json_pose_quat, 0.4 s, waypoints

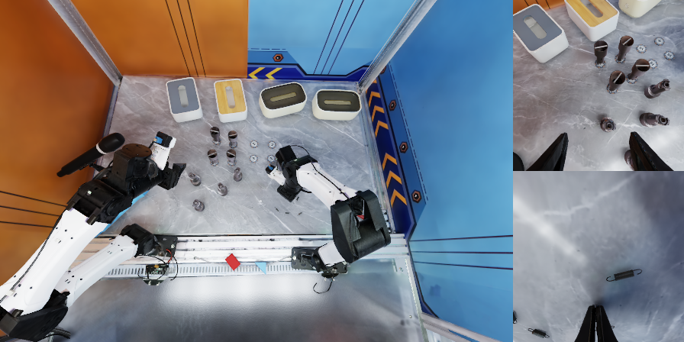R 239 -189 18, -4 -8 -100, 81 -58 1, 4. L 242 205 214, 66 -24 -71, -34 -94 0, 59. Camera 15 -35 849, 34 -2 -94, 9 -99 5
{"right": {"position": [0.239, -0.189, 0.018], "rotation": [0.026, 0.889, 0.455, -0.035], "gripper": 0.004}, "left": {"position": [0.242, 0.205, 0.214], "rotation": [0.067, 0.912, -0.160, 0.373], "gripper": 0.059}}

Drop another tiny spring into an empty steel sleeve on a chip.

{"right": {"position": [0.275, -0.101, 0.098], "rotation": [-0.026, 0.881, 0.414, 0.226], "gripper": 0.000}, "left": {"gripper": 0.060}}
